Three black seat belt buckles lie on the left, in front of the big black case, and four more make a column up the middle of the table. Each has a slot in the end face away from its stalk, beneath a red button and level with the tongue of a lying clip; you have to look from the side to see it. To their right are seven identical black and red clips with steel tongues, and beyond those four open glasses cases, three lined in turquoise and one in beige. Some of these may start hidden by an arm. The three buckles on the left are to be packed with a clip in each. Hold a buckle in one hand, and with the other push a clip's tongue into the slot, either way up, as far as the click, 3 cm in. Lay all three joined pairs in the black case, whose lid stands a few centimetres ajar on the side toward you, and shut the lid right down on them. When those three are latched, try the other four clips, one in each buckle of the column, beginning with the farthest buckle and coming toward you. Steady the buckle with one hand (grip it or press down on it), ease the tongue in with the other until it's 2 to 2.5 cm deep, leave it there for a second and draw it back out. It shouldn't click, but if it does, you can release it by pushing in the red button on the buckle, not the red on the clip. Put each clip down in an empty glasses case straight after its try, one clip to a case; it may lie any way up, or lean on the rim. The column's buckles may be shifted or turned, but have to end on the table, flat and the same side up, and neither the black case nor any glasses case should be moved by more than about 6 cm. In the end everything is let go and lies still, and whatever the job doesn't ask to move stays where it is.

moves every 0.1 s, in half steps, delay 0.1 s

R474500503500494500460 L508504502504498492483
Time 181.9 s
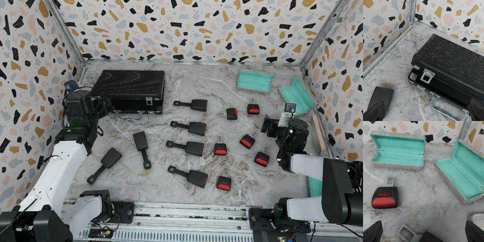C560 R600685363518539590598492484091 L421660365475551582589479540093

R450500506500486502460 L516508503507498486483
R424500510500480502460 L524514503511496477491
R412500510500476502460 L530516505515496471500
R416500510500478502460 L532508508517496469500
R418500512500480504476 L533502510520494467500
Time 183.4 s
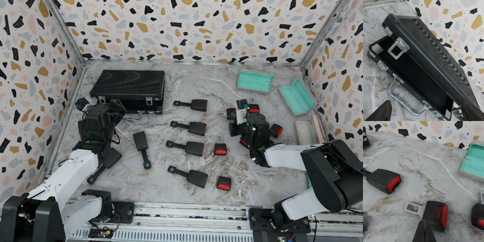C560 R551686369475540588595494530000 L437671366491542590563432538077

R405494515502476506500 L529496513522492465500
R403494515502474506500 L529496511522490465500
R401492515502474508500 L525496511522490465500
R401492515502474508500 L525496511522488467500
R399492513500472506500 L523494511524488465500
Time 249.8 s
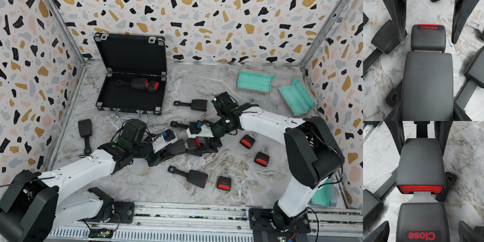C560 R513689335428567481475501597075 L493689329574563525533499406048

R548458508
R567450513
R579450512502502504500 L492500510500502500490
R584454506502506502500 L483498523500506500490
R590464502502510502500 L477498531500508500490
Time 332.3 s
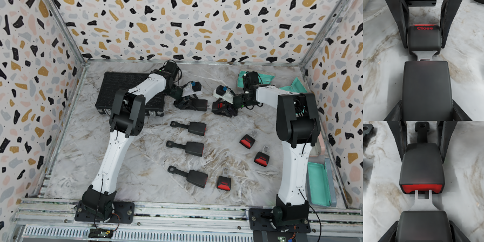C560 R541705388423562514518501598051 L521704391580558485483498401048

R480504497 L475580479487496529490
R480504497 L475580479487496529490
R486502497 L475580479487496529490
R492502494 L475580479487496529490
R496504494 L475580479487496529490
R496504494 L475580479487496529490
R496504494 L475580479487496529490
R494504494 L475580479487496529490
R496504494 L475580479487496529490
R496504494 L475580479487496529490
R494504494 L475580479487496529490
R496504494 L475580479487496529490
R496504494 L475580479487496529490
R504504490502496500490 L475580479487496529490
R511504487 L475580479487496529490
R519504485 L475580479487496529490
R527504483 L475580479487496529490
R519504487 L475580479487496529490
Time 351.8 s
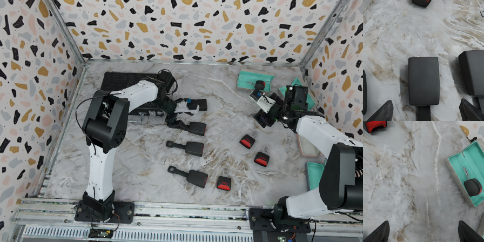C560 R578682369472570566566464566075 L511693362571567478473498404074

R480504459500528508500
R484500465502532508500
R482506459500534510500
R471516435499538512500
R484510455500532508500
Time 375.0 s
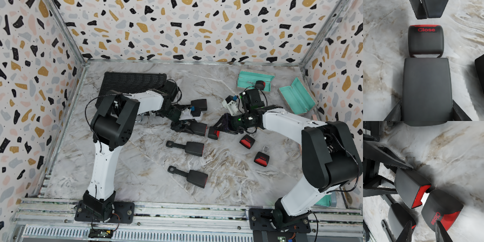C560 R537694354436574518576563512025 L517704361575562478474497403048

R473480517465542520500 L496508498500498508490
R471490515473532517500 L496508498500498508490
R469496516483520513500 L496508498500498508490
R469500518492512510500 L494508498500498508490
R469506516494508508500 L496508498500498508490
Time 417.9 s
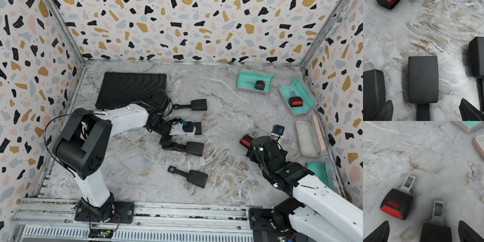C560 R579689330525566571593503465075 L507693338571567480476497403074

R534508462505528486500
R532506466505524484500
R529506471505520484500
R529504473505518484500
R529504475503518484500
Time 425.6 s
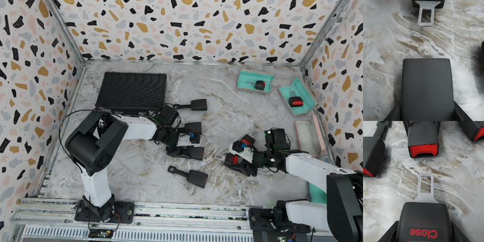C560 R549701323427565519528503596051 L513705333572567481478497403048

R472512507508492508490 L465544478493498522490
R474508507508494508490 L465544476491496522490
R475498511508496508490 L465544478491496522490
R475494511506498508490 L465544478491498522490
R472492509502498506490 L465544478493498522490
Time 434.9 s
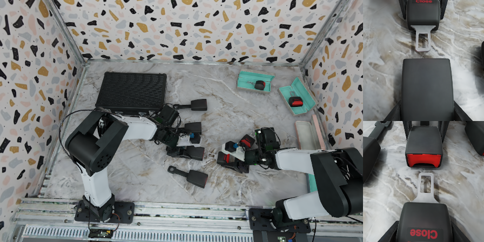C560 R545705326424563517521499598051 L513705333572567481478497403048

R527452487 L481520487497498514490
R514426491500494504490 L498496498498500506490
R512408499504498504490 L498496498498500506520
R520406503504508502490 L496496498500500506520
R536434500502520498490 L492494498500498506518
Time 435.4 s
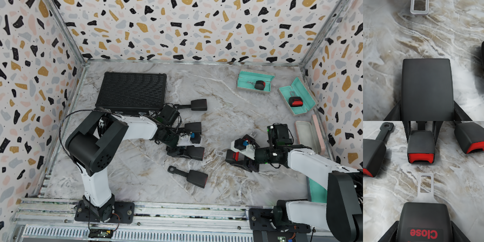C560 R552694326426564522525496597051 L513705333570569481478495403065

R546460504500530494490 L492486502
R557482509498538490490 L480466507
R563494513499544486490 L466448510
R561500513499544486490 L454424508
R559502515501542486490 L449404513506502498500
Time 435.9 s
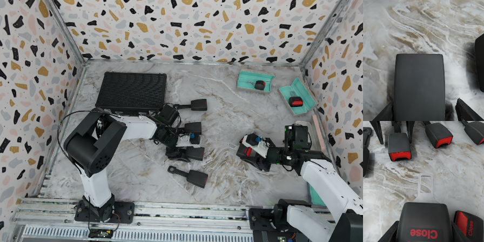C560 R562688327438567541547490588051 L509703332568570479479492403065

R549500518502536490490 L456408508506504496500
R549498518502534490490 L477430471504510494500
R549496522504534490490 L493454432500514494500
R549492524508534490490 L502466412498516492500
R551492524507534488490 L511472401498518492510
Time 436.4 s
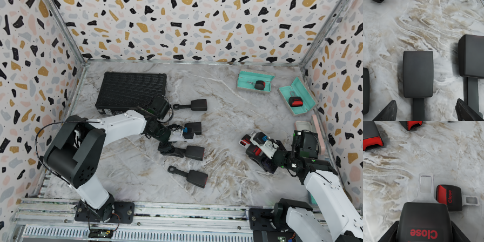C560 R571689328452571552563487577051 L505693330568571480476496403065

R553490525509536488490 L515476405500516490510
R551486528511534487490 L518478419499512488505
R560486531511540485490 L517490433501510488500
R570484533513544483490 L517500445501508488500
R578482536515550481490 L514496467501504488500
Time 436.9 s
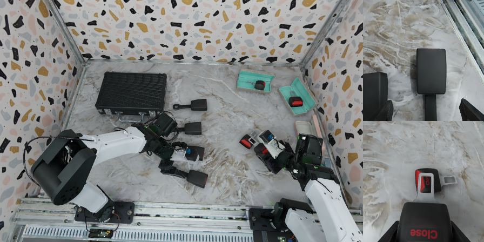C560 R581689329472573562578480559051 L507694311565570471464494407074

R584480536517552481490 L511486487503500488500
R584478538517554479490 L510476504505498488500
R586474540517554479490 L508474506505498488500
R588472540519556479490 L504478502504500490500
R588472540519556477490 L502480500502500492500
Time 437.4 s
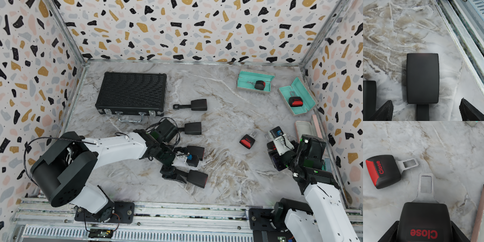C560 R593689332498572569589470534051 L509695309566569471464495407074

R588470538521556477490 L502482500502500492500
R588466540521556477490 L502488498
R584462540523554477490 L500494498
R582460540525552477490
R582458540525550477490
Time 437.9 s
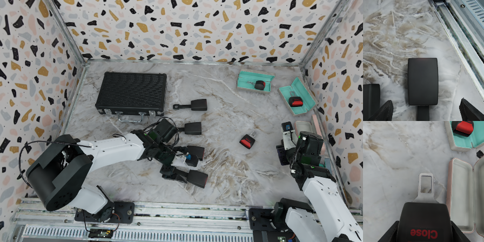C560 R607691334528570566591459504051 L509692308569567471464497407074

R580456538527548477490
R584462538527538479490
R588468536527530481490
R570468533523520485490
R556478535521510487490
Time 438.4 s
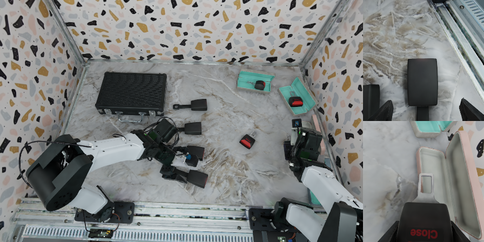C560 R620693336549565558586452482051 L509692308569567471464497407074

R544484542519502487490
R538488538517500489490
R530490539516498491490
R526482543517496489490
R526480541518496491490
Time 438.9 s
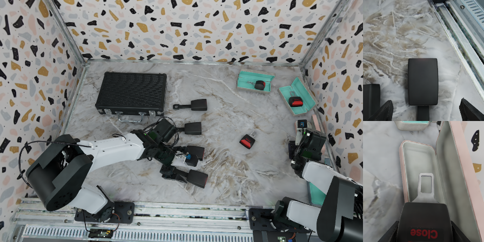C560 R627697338553564557584451477051 L509692309569567471464497407074

R524480539516496491490
R522478537516496491490
R522482535514496491490
R522486531512498491490
R519490527510498492490
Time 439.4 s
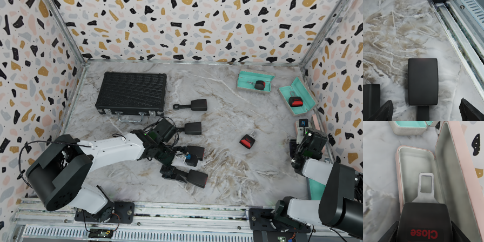C560 R629698341553561559584451476051 L509692309569567471464497407074

R513492521508498492490
R511492517506498494490
R511492513504498494490
R509492512504500494490
R509492512504500494490
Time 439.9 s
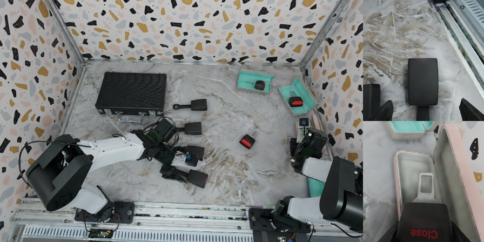C560 R630698342553559561583451475051 L509692309569567471464497407074

R509492512504500494490
R509494512
R509494512
R509492514
R505486512
R503480512
R499472512
R499466512
R501468514504500496490
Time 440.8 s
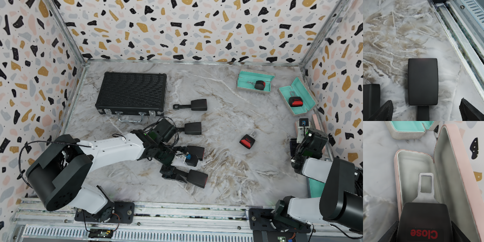C560 R629698342553560560584451476051 L509692309569567471464497407074

R503470518506500494490
R509472526508500494490
R513474529510500494490
R516476533510500494490
R516478535510500494490
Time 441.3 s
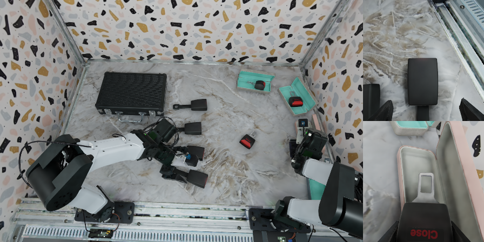C560 R629698341552561559584451477051 L509692309569567471464497407074

R516482535510500494490
R516486533510500494490
R513484529508500494490
R511484525506500494490
R511484521506500496490
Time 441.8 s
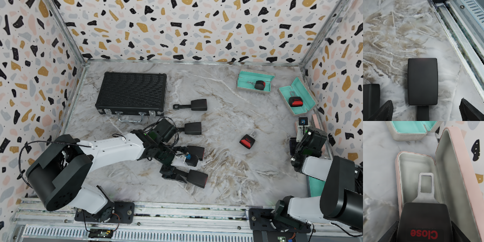C560 R629698343553560560584450476051 L509692309569567471464497407074

R511484521506500496490
R511484521506500496490
R509484522506500496490
R509486520506500496490
R507486514506500496490
R506486510506500496490
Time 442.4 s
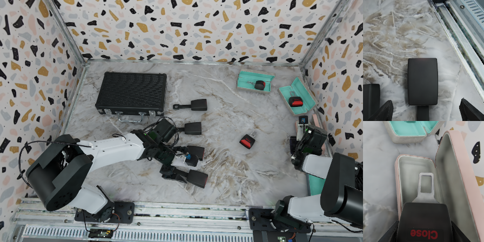C560 R630698345553560561584450476051 L509692309569567471464497407074

R504486508504500496490
R504488508
R504488506
R504490504
R500496500
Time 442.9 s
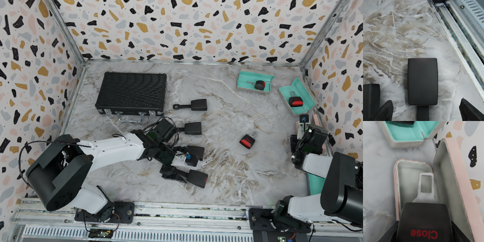C560 R631697346554558562583450475051 L509692309569567471464497407074

hold
hold
R500500498500500500514
R500500498500500500509
R498500498500500500508
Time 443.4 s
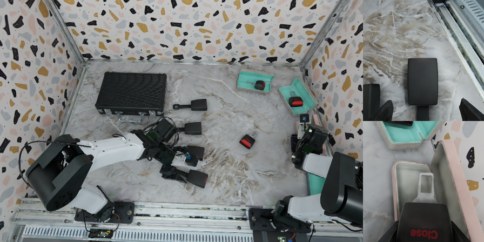C560 R631696346554557562582449475061 L509692309569567471464497407074

hold
R498504496
R498504496
R498506496
R498506496
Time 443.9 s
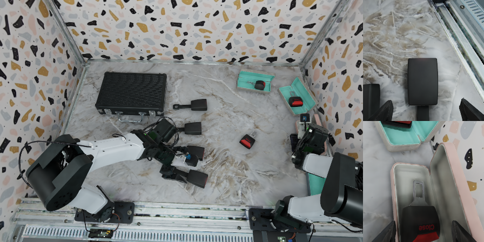C560 R631696346554557562582449474061 L509692309569567471464497407074

R485490485
R471472473
R444450467
R424446462494500504500
R414472464491506512500
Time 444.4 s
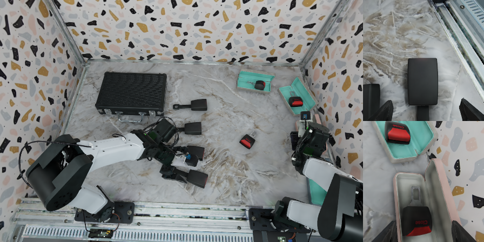C560 R626686345555551566581448473061 L509692309569567471464497407074

R416496470489514517500
R429508475489520519500
R431518475495526522516
R435518477503532524516
R443518481507532524509
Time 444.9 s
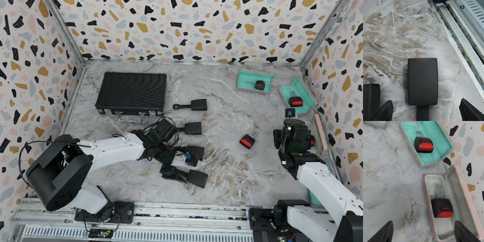C560 R607681344550556566585456473071 L509692309569567471464497407074

R443522483509536524500
R441520483511538525500
R445514487513534521500
R445512487515536523500
R443514487515538523500
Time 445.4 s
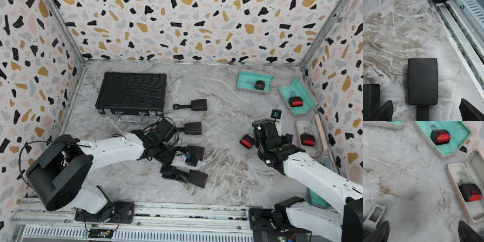C560 R589685343549560564587473459075 L509692309569567471464497407074

R447514487513534521500
R453516486513532519500
R463514484513532515500
R465514486511528511500
R471512487508524510500
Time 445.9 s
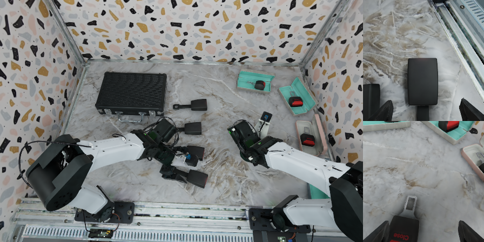C560 R577687343548562563584489447075 L509692309569567471464497407074

R489508487506520504500
R495508488504518500500
R497510488502514498500
R496510490502512498500
R496508490500510496500
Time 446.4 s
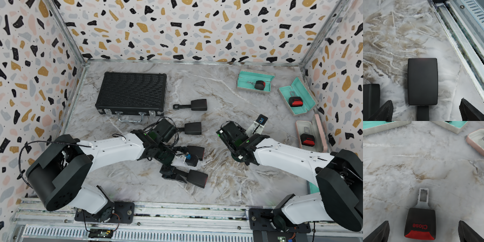C560 R571690343548563562579500439075 L509692309569567471464497407074

R496508492500510496500
R496508492500508494500
R498508490500508494500
R504506490500506492500
R508502492498506490500
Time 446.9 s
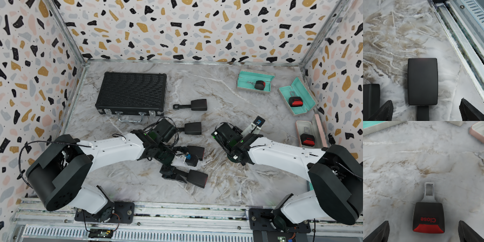C560 R568691343547563562577504437075 L509692309569567471464497407074

R512500491498504490500
R512500491495504488500
R512500491495502488500
R512500491495502488500
R510502492495502488500
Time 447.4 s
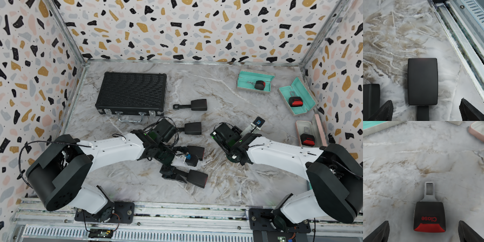C560 R568691343548563561576504436075 L509692309569567471464497407074

R508500494498502492500
R506500496
R504498498
hold
hold
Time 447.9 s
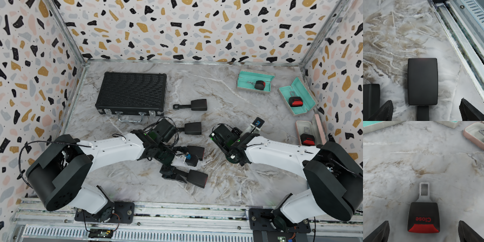C560 R569691342552561560576499435075 L509692309569567471464497407074

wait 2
R504516508 L510514498
R509532514500502500500 L520528495
R513550519 L530544493
R521564519498504498500 L534558490
R519562517 L530556493
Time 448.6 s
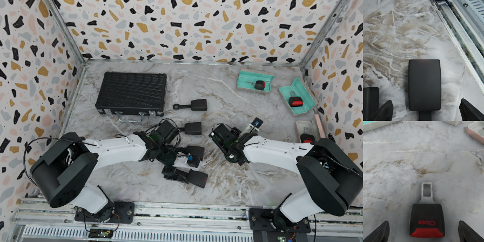C560 R569695344552561559575500434075 L511696308569567471464497407074

R511554515 L524548499
R505542512 L518536501
R504534508 L514528501
R504522506500500502492 L512518499502500498493
R506516502498500502492 L510514498500500500493
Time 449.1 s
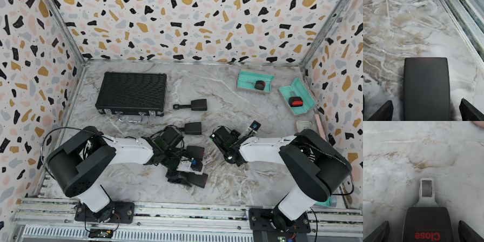C560 R571703346553561559575499433074 L514703308569567472464497407073

R508512500498500500495 L506512494500500500495
R508512500 L506512494
R508512498 L504512494
R510512498 L504512492
R508512496496500500460 L502510494498502502460
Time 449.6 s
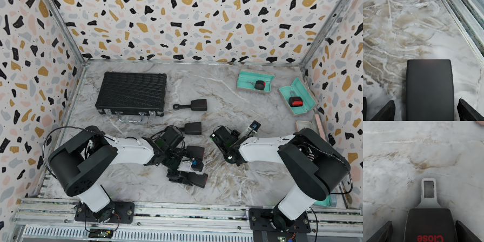C560 R571704346553561559574500433069 L515704308569567472464498407069

R506508496496500500460 L500508496498500502460
R500506498498498502460 L500502500498500500460
R498506498498498502460 L500502500500500500460
R498504498498500502460 L500502500500500500460
R498506496 L500502500500500500460
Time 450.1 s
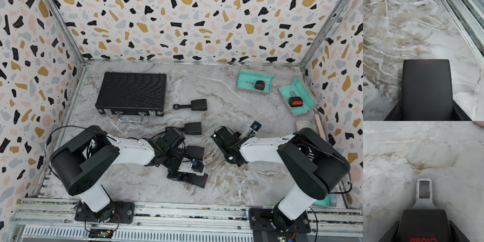C560 R572704346553560559575499433051 L515704307569567472464498407048

R498482496 L500492500500490500490
R498458498 L500482498500480500490
R496430496498496502490 L500482498500470500490
R494402498502492502490 L498482496500462502490
R492404502504490502490 L500482500500464500490
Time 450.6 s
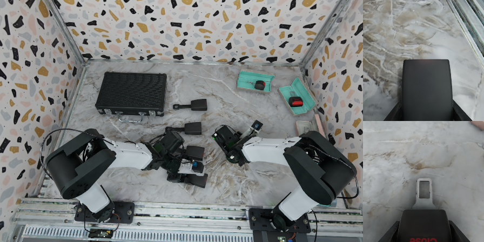C560 R572701345552563558575499434051 L514704307570568478472498404048

R490426492502476498490 L502484504500464498490
R485452481500464496490 L504484508502462498490
R485472473500454494490 L504484510502470498490
R477480473502446496490 L503484514502480498490
R467482482504444500490 L503494516502488496490
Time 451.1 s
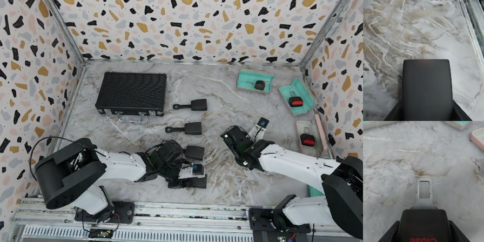C560 R572692339540564566587497450051 L514704305572568491491496401048

R461480486508442502490 L501502516504490496490
R457478490508440504490 L488516509502492504490
R455478488508440504490 L476530503499492514490
R455476488508440504490 L464542498495490522490
R455476488510440504490 L452556492493490528490
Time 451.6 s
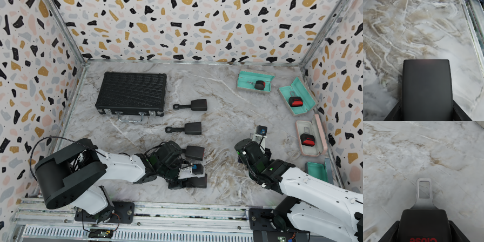C560 R570692334518565574598497479051 L514704305574567492492497400048

R457478484510440504490 L452554492491490528490
R461480484508442504490 L454554494491490528490
R461480484508440504490 L454552494493490528490
R461480480506440504490 L456552494493490528490
R461486474506438502490 L456552494493490528490
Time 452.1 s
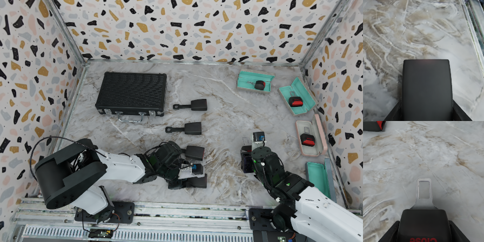C560 R566691328488563577599500515051 L514704305574567492492497400048

R458488470504436502490 L454552494493490528490
R458490466504434500490 L454552494493490528490
R458488464504434502490 L454552494493490528490
R456486462506432504490 L454552494493490528490
R456486462506432504490 L454552494493490528490
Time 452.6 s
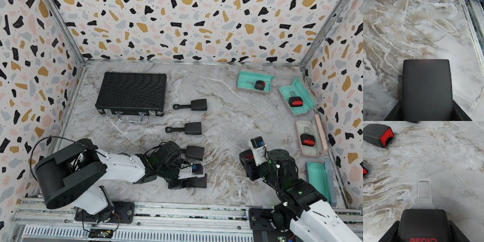C560 R563691324467564570590499543051 L514704305574567492492497400048

R454486460506430504490 L454552494493490528490
R452482458508428506490 L454552494493490528490
R454478458510428506490 L454552494493490528490
R454472460512428507490 L454552494493490528490
R454464464514430509490 L454552494493490528490
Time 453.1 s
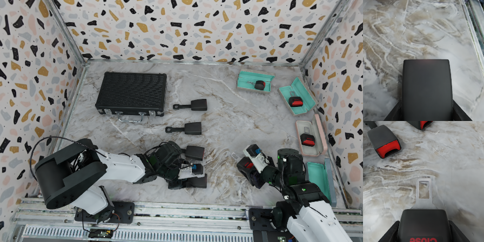C560 R559696315445567549568502573051 L514704305574567492492497400048

R456458468516430509490 L454552494493490528490
R458458468517430511490 L454552494493490528490
R462460468517432511490 L454552494493490528490
R464464466517432511490 L454552494493490528490
R466466466517434511490 L454552494493490528490
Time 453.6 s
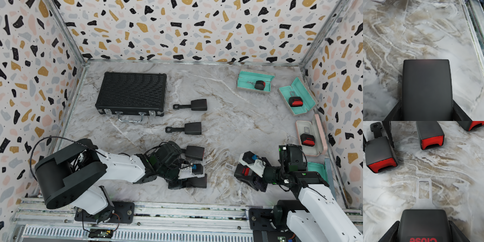C560 R555695309430567525537504593051 L514704305574567492492497400048

R466490468515440513490 L454552494493490528490
R469510471515446513490 L454552494493490528490
R473510479513460511490 L454552494493490528490
R474512491515474511490 L454552494493490528490
R472510499515486511490 L454552494493490528490
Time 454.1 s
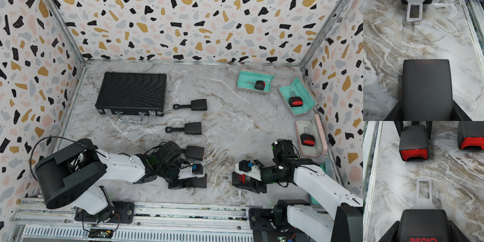C560 R552700304425566505510504599051 L514704305574567492492497400048

R472512503513492513490 L454552494493490528490
R472510507509494512490 L454552494493490528490
R475504511507498512490 L454552494493490528490
R473494513507498512490 L454552494493490528490
R474492509504500510490 L454552494493490528490
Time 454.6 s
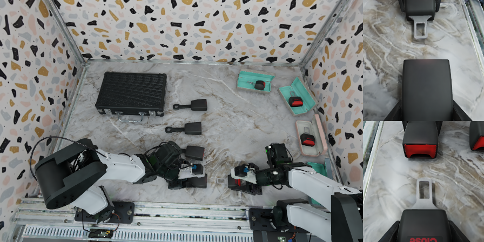C560 R549705304424564505506499600051 L514704305574567492492497400048

R472492503500500508490 L454552494493490528490
R472492503 L454552494493490528490
R476494503 L454552494493490528490
R484494505 L454552494493490528490
R490494504 L454552494493490528490
